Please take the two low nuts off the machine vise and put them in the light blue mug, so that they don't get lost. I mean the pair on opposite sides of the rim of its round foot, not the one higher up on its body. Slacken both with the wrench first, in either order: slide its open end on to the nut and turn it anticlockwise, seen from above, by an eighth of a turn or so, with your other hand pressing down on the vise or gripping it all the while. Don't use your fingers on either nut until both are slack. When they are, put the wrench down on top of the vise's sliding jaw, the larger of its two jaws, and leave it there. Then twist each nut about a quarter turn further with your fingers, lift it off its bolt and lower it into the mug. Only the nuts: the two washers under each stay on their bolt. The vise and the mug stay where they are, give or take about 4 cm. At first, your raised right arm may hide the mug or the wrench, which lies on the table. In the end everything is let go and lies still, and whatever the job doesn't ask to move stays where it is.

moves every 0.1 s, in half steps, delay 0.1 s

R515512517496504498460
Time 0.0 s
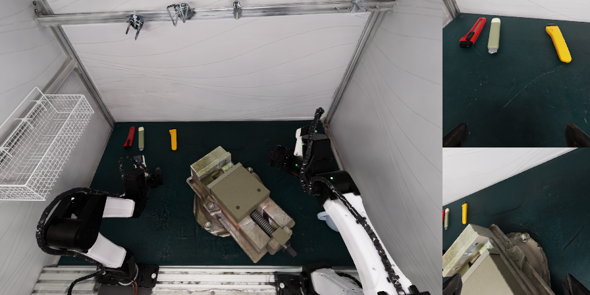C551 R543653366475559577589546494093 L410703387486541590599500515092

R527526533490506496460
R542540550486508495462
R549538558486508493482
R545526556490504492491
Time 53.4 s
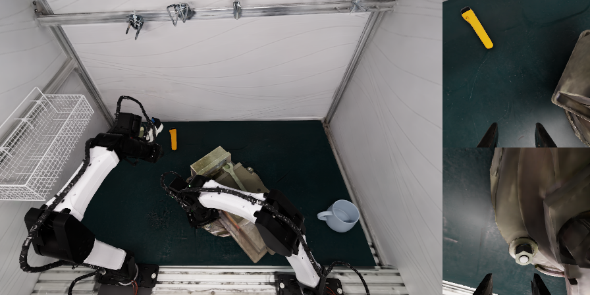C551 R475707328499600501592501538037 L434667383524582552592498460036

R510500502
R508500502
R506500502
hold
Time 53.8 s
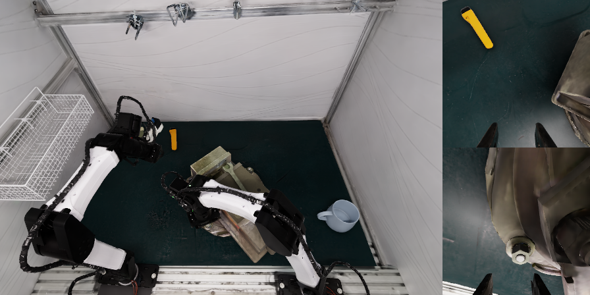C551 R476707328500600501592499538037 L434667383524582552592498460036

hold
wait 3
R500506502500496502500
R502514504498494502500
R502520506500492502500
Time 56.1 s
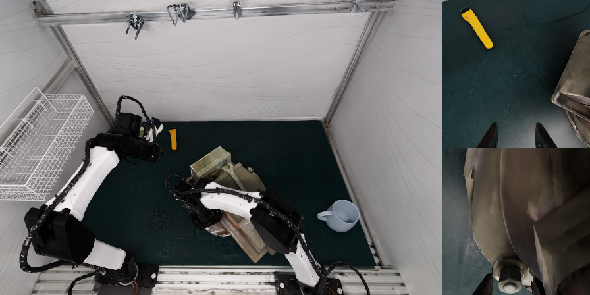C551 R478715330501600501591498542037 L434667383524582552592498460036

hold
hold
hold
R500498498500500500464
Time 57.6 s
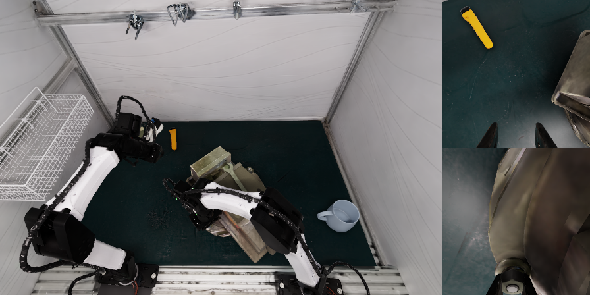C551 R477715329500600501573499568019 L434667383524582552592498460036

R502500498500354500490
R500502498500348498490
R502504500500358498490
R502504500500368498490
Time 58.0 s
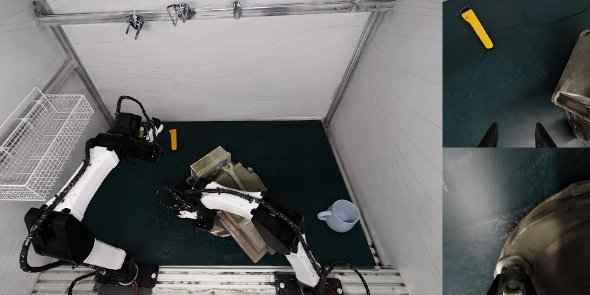C551 R477714328498600501514499599019 L434667383524582552592498460036

R502504500498394498490
R502504500498414498490
R500502498498444498490
R500498498498466500490
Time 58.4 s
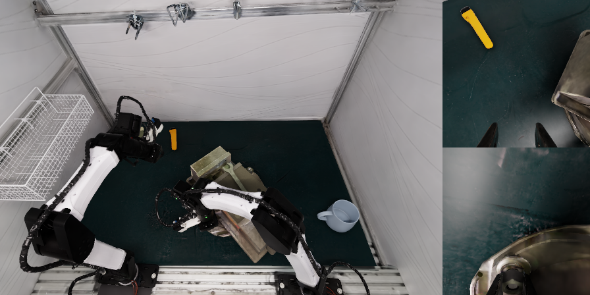C551 R477714327498600500464499593019 L434667383524582552592498460036

R500498498498484500490
R500498498498492498490
hold
hold
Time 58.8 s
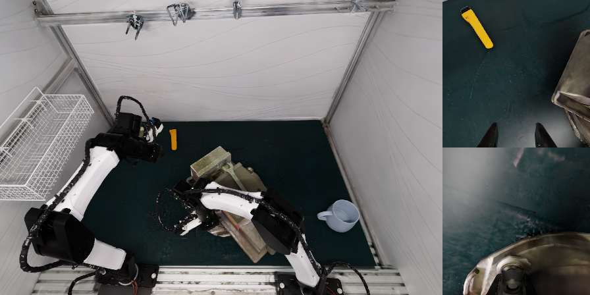C551 R478714327498600500455499589019 L434667383524582552592498460036

hold
R500492500
R500486500
R500474500
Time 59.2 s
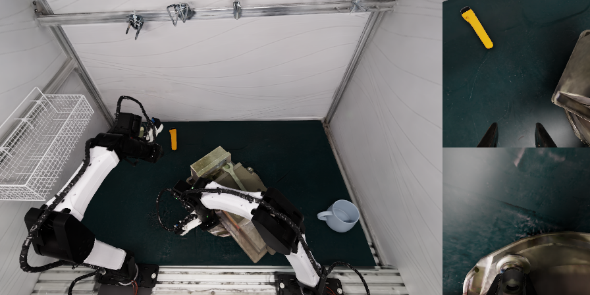C551 R478713327498600500454499589019 L434667383524582552592498460036

R500464498
R500448498
R502436496
R499412476500508502490
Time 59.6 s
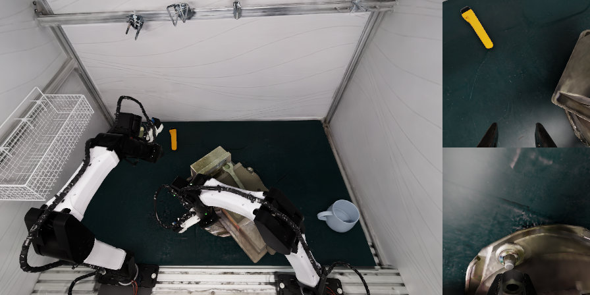C551 R477708328498600501454499589019 L434667383524582552592498460036

R498394456502518502490
R514384449504532504490
R524372447506544508490
R550378462506554510490
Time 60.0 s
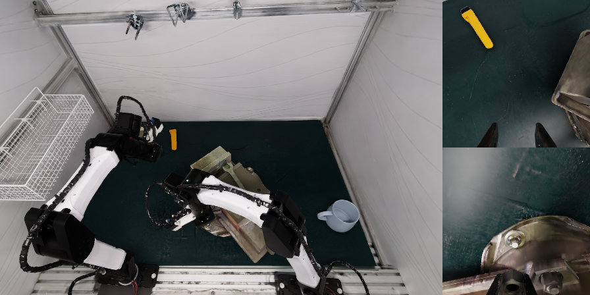C551 R475695324497600503460496592019 L434667383524582552592498460036

R567390475506560508490
R583408484504562508490
R594420492504562508490
R602440499504560506490
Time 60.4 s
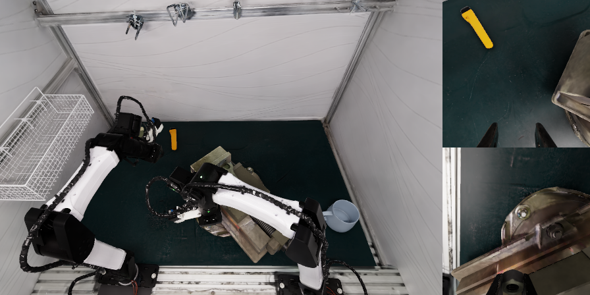C551 R483678321493599508484491598019 L434667383524582552592498460036

R602454503502556506490
R586468502502546504490
R582478504502542504490
R582482506502542506490
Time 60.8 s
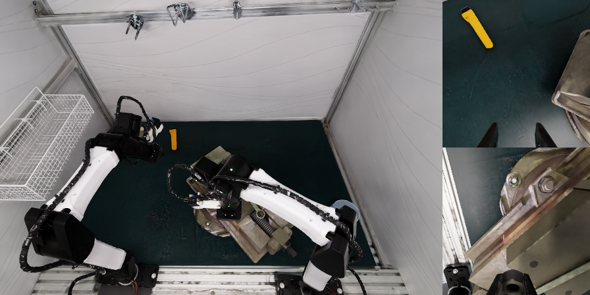C551 R497671322493599512507489599019 L434667383524582552592498460036

R584484506502540506490
R586484508504540508490
R584488508504540508490
R587494510504538508490
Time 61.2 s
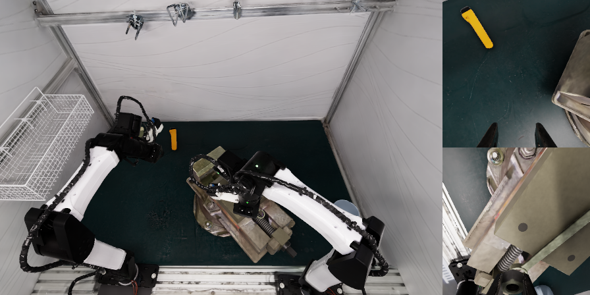C551 R512668325494599515528487595019 L434667383524582552592498460036

R587498512504538508490
R585500512504538508490
R583502512506536508490
R581504512506534508490
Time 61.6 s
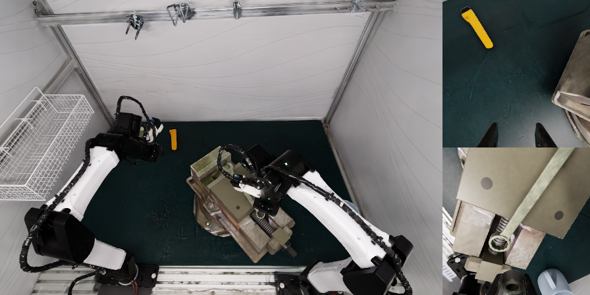C551 R528668327496598517547487587019 L434667383524582552592498460036

R579508513508532508490
R577508513508530510490
R575510515508530510490
R575512515510530510490
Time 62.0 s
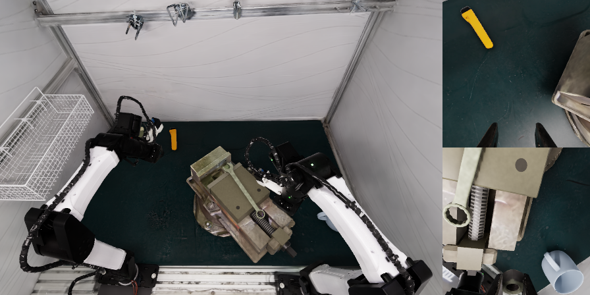C551 R543670329500598519564485575019 L434667383524582552592498460036

R569514515510528510490
R567516513510526510490
R567516517512526509490
R563516517512526509490
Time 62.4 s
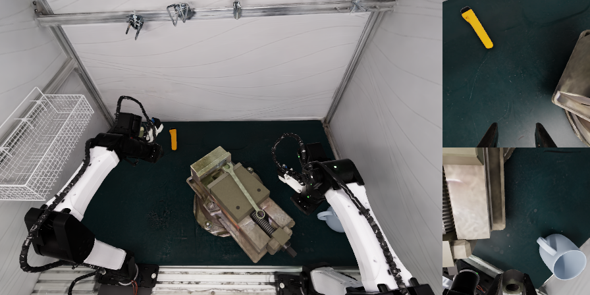C551 R558672330503598521578485561019 L434667383524582552592498460036

R565518517512526509490
R565518519514526509490
R561518519514524509490
R563518519516526507490
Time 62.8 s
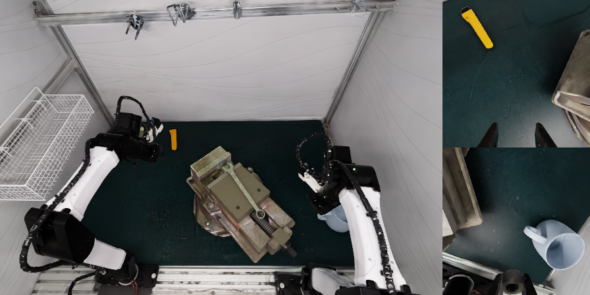C551 R572676331505597522588485544019 L434667383524582552592498460036

R565520521518528507490
R559518521518526507490
R561520523518528505490
R565524525518530505490
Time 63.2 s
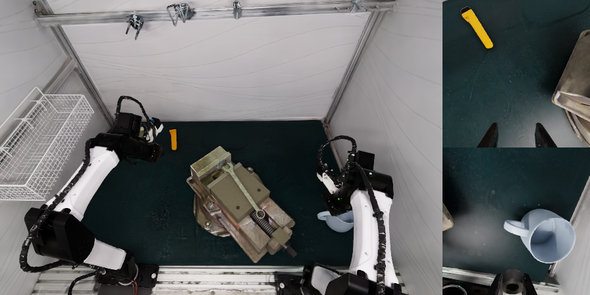C551 R584679331508597525595485527019 L434667383524582552592498460036

R555522524516526503490
R553524524518528503490
R549520526518528501490
R547520524518530503490
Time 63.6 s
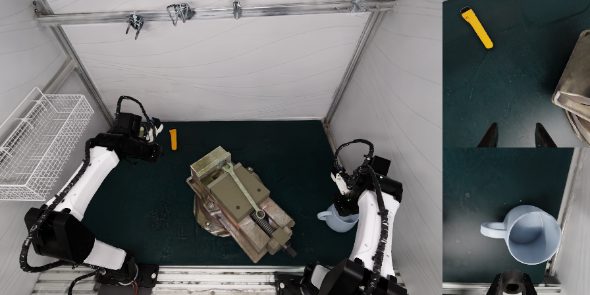C551 R594683332512596526598485512019 L434667383524582552592498460036

R543520526516528501490
R535518524516524501490
R529516523516520501490
R525514521514518501490
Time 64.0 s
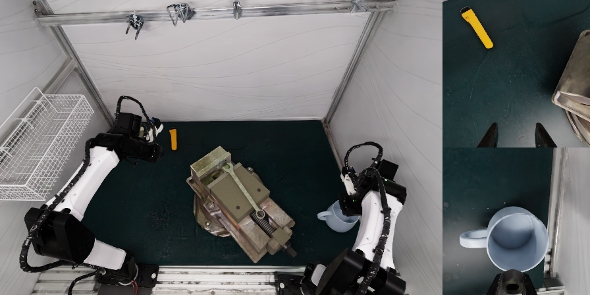C551 R600687333515595528599484500019 L434667383524582552592498460036

R517508519512514501490
R509510522512510501490
R505512522510506502490
R503516520510506502490
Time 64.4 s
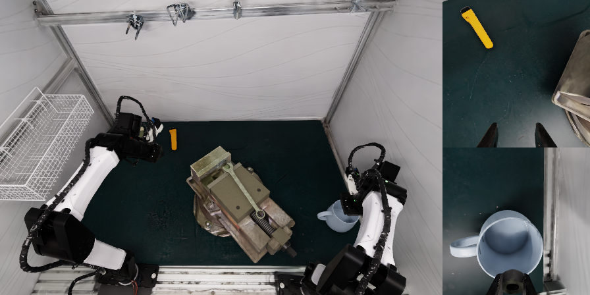C551 R602689334517594529599484495019 L434667383524582552592498460036

R503516522508504502490
R503514522508504502490
R503508520508504502490
R501504516508504500490
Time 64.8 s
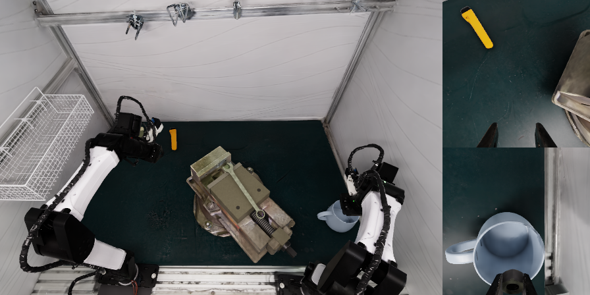C551 R603691335517594529599484493019 L434667383524582552592498460036

R501500514508504500490
R499500514508504500490
R501500512508504500490
R498500510506502500490
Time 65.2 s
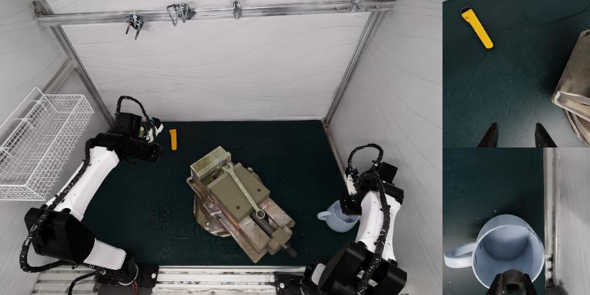C551 R603691336517594530598484492019 L434667383524582552592498460036

R500498508
R498496506
R498496504
R498496502
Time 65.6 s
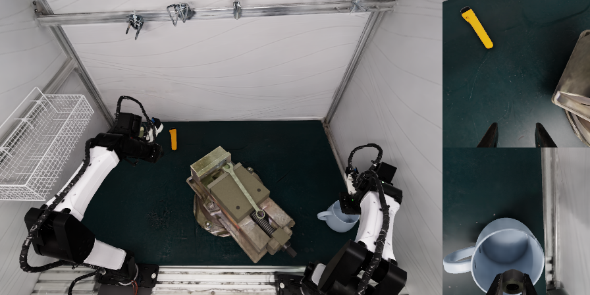C551 R604692337518593531598484491019 L434667383524582552592498460036

hold
hold
hold
hold
